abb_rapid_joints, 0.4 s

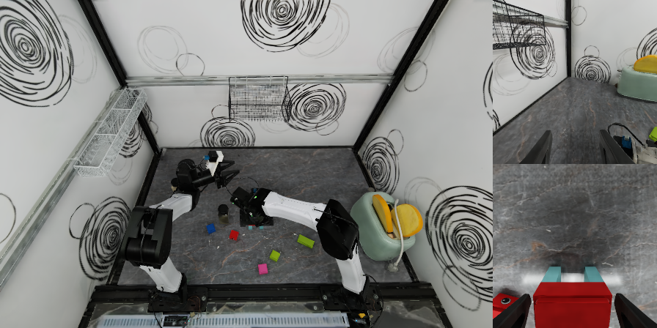R joints 54 119 93 -57 12 53, 272 22 56, 23 -2 -97, 2 -100 3, 84. L joints -7 97 51 46 59 -1, 406 110 245, 40 -91 -1, -91 -40 2, 49. Camera -125 65 894, 65 0 -76, -1 -100 0
T_ROB_R: MoveAbsJ [54.5,119.4,92.8,-56.8,12.1,52.6], vmax, fine, tool0;
T_ROB_R: g_MoveTo 84.3;
T_ROB_L: MoveAbsJ [-6.6,96.7,50.9,45.7,59.4,-1.4], vmax, fine, tool0;
T_ROB_L: g_MoveTo 49.0;

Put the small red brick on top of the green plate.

T_ROB_R: MoveAbsJ [54.4,118.9,95.4,-59.9,12.3,52.8], vmax, fine, tool0;
T_ROB_R: g_MoveTo 84.4;
T_ROB_L: g_MoveTo 49.1;
